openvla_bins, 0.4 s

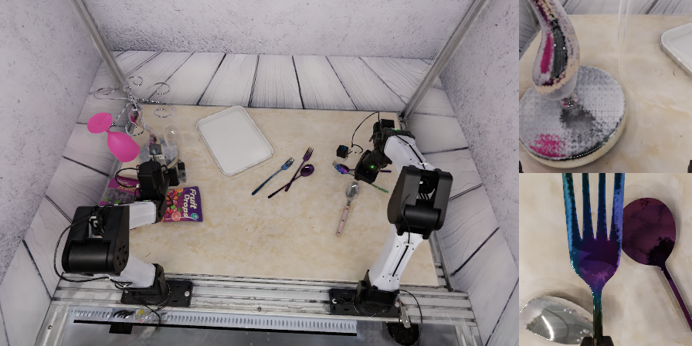R 346 12 1000, -14 42 90, 52 -74 43, 4. L -324 -31 977, -13 -56 82, 99 -6 11, 93. Camera 927, 0 -51 -86

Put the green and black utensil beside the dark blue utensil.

147 121 142 128 97 78 0 128 128 128 128 128 128 254
